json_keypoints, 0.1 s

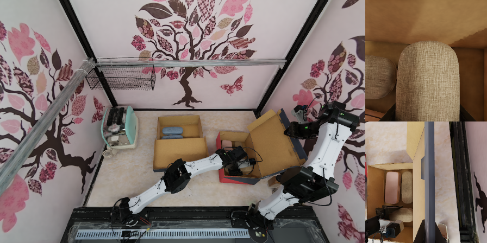R 332 -460 302, 46 15 -87, -3 -98 -18, 6. L 256 -283 34, 11 -57 -82, -99 -6 -10, 55. Camera -102 31 887, 64 2 -77, 4 -100 0
{"right": {"points": [276.7, -477.6, 407.1, 332.4, -446.8, 304.6, 331.7, -472.8, 299.8]}, "left": {"points": [241.9, -215.5, 132.2, 218.1, -285.5, 30.4, 293.1, -281.2, 37.9]}}

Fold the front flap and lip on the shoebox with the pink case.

{"right": {"points": [277.9, -475.4, 406.7, 333.0, -446.2, 303.6, 332.6, -468.1, 299.6]}, "left": {"points": [243.2, -216.2, 123.0, 223.2, -284.8, 20.6, 291.8, -280.3, 27.5]}}
